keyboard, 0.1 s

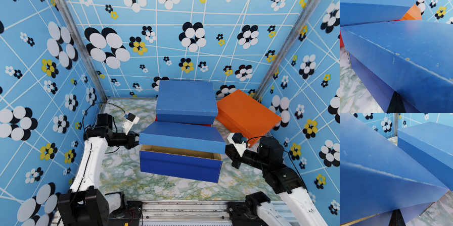R 227 628 318, -74 37 56, 60 -1 80, 0. L -121 641 369, 84 47 27, 53 -59 -61, 0. Camera 885, 0 77 63, 100 0 0

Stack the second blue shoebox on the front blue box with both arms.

R> f9 L> f8 s1
